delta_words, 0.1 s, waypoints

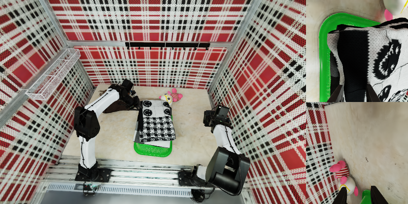R 358 708 439, 5 69 72, -7 72 -69, 29. L -100 706 501, 56 83 2, 82 -56 10, 31. Camera 862, 0 79 62, 100 0 0

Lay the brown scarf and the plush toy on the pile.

R left 35 up 7 away 71 tipaway 4 ccw 6 tipright 3 open 41 L left 3 up 21 away 2 tipaway 1 ccw 1 close 1
